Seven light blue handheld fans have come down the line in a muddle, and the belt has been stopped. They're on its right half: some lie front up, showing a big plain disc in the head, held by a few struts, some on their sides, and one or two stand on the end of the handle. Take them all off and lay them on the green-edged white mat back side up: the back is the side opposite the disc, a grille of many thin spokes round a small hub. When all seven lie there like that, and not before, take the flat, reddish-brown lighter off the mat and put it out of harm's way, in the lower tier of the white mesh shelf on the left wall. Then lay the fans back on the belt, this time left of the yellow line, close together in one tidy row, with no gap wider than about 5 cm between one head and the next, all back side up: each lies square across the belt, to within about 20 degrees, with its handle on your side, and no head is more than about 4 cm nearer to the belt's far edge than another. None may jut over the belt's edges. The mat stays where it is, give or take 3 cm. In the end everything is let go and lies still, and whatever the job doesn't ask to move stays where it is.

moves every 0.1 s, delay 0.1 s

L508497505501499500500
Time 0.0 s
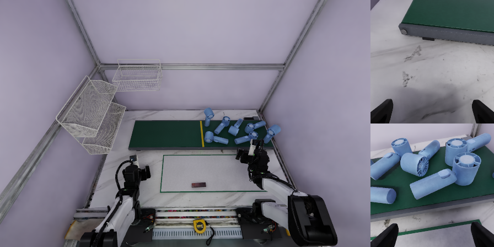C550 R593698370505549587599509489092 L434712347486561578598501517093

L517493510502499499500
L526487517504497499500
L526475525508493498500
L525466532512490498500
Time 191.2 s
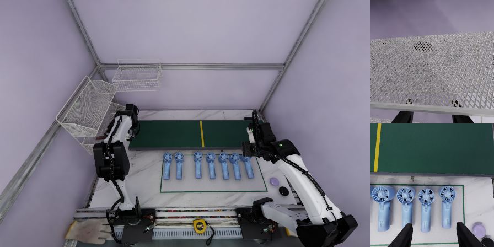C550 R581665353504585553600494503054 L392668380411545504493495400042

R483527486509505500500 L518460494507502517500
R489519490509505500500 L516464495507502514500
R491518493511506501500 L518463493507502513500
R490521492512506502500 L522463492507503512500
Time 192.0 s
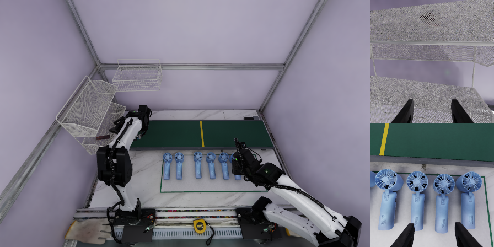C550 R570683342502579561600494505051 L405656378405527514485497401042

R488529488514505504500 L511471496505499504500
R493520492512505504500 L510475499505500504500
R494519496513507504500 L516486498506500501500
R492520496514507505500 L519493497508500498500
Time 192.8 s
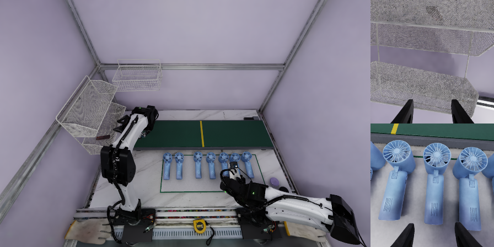C550 R561703331495569572600498508051 L413651375405527516485508401042

R501507512509506503500 L535510494522501484500
R502503509508505502500 L538512493524501482500
R503497507507504502500 L535513489524500481506
R505496506506504501500 L534511490526500480506
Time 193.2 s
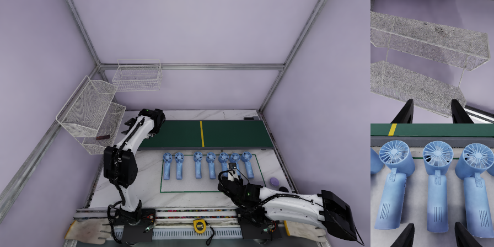C550 R560706333496566575600500505051 L423656374409535523486525404043

R507498504505504499500 L534511491527499479507
R508499503505504499500 L535513492527498479500
R507499502504503499500 L536514492527496478507
R505500501502502499500 L536516491526495477505
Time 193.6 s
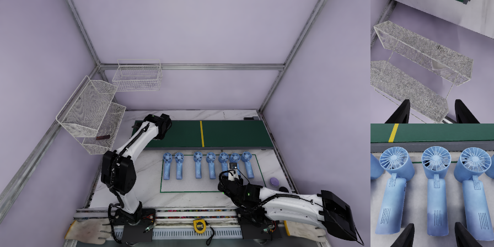C550 R561705334497564577600501503051 L433661371416544532491547412051

R502498501 L536516489524492476506
L534516488523490475500
L533516487521488475506
L531518484519486475505
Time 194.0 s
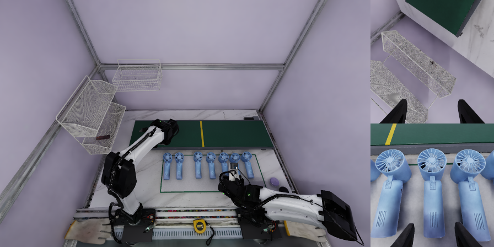C550 R562705334499562578600501501051 L443667368424553537506563423059

L530517483517485474500
L528517481514484474500
L526517480511482474500
L525516480510482475500
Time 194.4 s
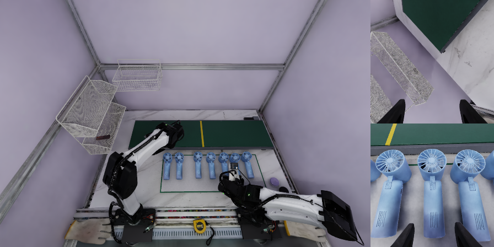C550 R562705334499562578600501501051 L452674364432564536530569435062

L523515479508481475500
L523515479506481475500
L522514479505481475500
L522513479504481475500
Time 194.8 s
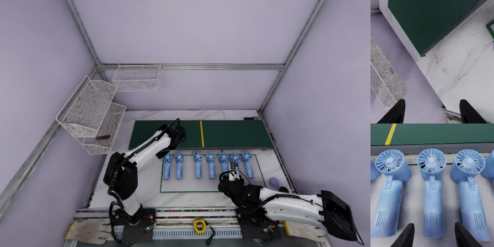C550 R562705334499562578600501501051 L457680360442576530555564446062

L522513480503481475500
L523513481503481474500
L523513482502481474500
L524513482502481474500
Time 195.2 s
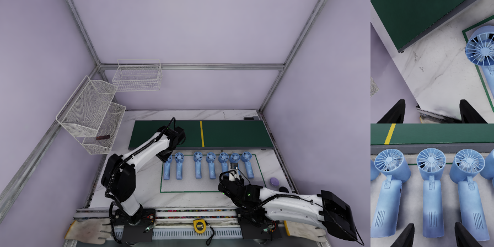C550 R562705334499562578600500501051 L462685354454586521576550459062

L525512483502481474500
L524512484502480474500
L524513485502480474500
L524513486502480474500
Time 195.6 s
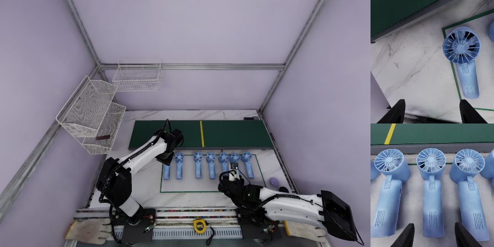C550 R562705334499562578600500501051 L467690348470594515591533473062

L524512488502482476500
L524509491502484478500
L522507494502486480500
L518503497502489484500
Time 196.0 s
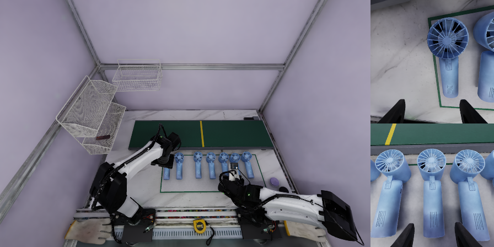C550 R562705334499562578600500501051 L471695343486598511598515489062

L515502499502492488500
L513501501502494490500
L511503501502495491500
L510503500502496492500
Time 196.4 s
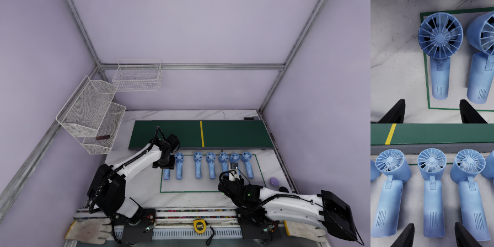C550 R562705334499563578600501501051 L473698342494599510600506497062

L510503501502496492500
L510501501502497493500
L509498502502498494500
L508496502502498495500
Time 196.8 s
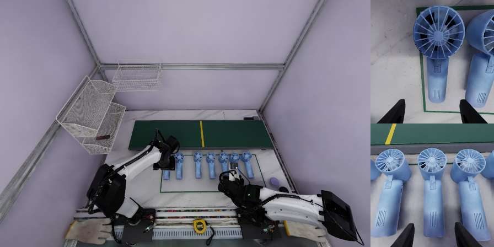C550 R562705334499563578600501501051 L474701342497599510600503500062

L507494502502499495500
L506495501502499496500
L506495501502499496500
L505495501502499496500
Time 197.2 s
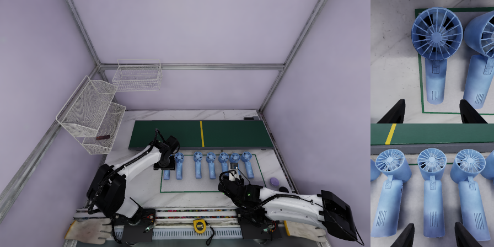C550 R562705334499563578600501501051 L475701342498599511600502500062

L505495501501500497500
L504497500
L502499500
L502499501
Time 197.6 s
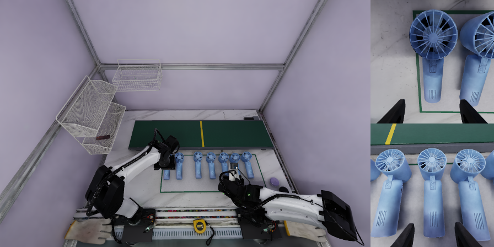C550 R562705334499563578600501501051 L476700342501599512600499501062

hold
hold
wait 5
R500506508 L500509503
R500512516501499500500 L499519504
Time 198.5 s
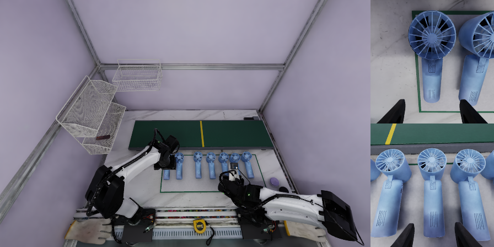C550 R561705334498563578600501501051 L476700342501599512600499501062

R500520527 L498533504
R499528531500497498500 L496545504
R494525529501495500500 L496544504
R488516526503493503500 L498536505
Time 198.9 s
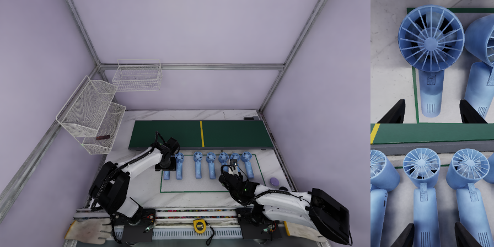C550 R564712342504564577600498497051 L476708343500599511600500502062

R488507516504493504500 L500522505
R488499512505495505500 L499514504
R492498506503496504500 L497510501
R497501502502498502500 L495510498
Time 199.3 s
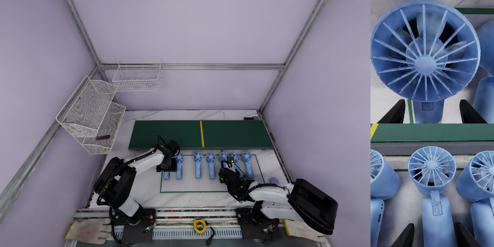C550 R562715347500563578600499501051 L477713345502599513600498502062

R500503500 L494510495
R501504500 L494509495
R501504499 L493509494
R501502499 L493509494
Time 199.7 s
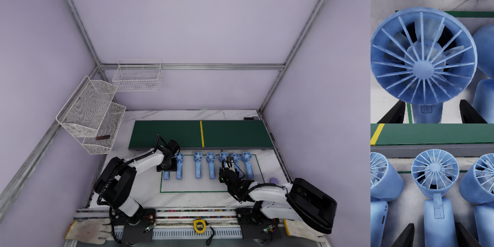C550 R561715347498562578600500502051 L477714345502599513600498502062

R500501500500500500470 L494508495498500502460
R501500500500500500470 L497504497499500501460
R501500500500500500484 L499502499500500500477
R501501500499500499487 L499501500501500500488
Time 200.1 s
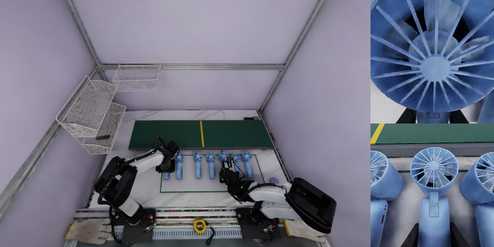C550 R561715347497562578600501503035 L476716344501599511600499501034

R501500500499500499487 L499501500501500500488
R501500499500500499487 L499501500501500500488
R501489498 L499490500
R501478497 L499479499
R499462497 L497460502
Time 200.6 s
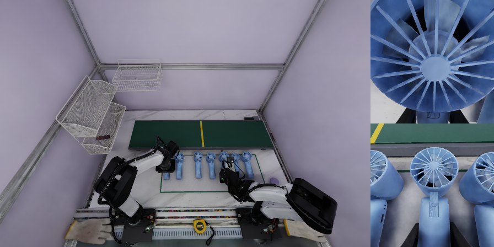C550 R562714347498563578600500503035 L475716344500599511600499501034

R494449501 L496441506
R485442510 L486435523503500498490
R479443516 L474441532503500499490
R477453521499502498490 L465460532
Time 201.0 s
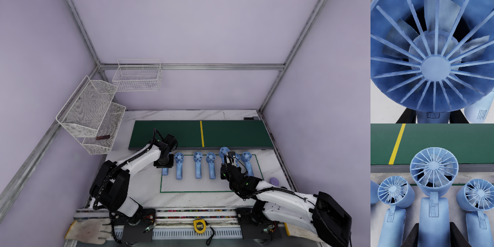C550 R558699349496562579600502504035 L473702348501599512600499503034

R477461522 L466474527499503501490
R477467522 L472483525498505501490
R485476515 L484487518499505500490
R482473517 L485485522501504499490
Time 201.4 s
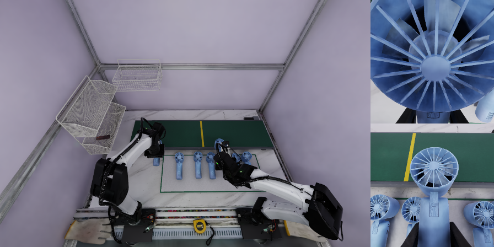C550 R551689355497564577600499504035 L461696357499599510600500505034

R479470520502502502490 L483483527502504499490
R472465527503502502490 L477482534503503499490
R478470521504502503490 L484484527503502499490
R478474520503501503490 L484484526504503499490
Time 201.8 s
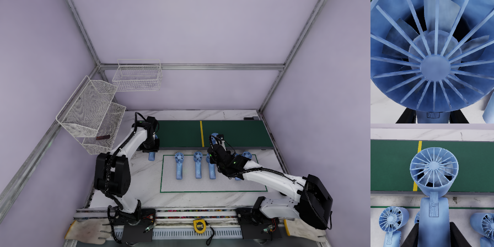C550 R544683361498564576600498504035 L453695365499600509600501504034

R476476521503501502490 L483484527503503499490
R468472528503502502490 L476482534503502499490
R463473531504502503490 L472482538504502499490
R463476530504502503490 L473482536503502499490
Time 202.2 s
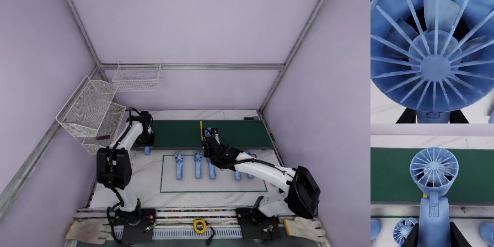C550 R536679368498565576600498504035 L446693373499600509600500504034

R464479529503502502490 L474482534503503499490
R463484527503502502490 L475482533503503499490
R462486527504502503490 L475483532503503499490
R461489525504502503490 L475482532503503499490
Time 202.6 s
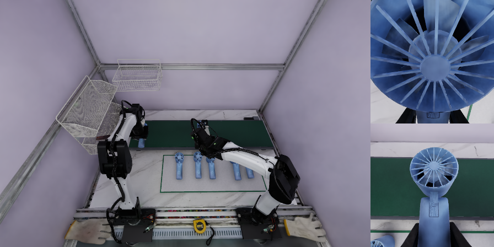C550 R525677378499565576600498504035 L436692384499600510600500504034

R461493524504502503490 L477483530502502499490
R460495524504503503490 L479484528
R461497523504503503490 L480485525
R461498523504503503490 L485489518
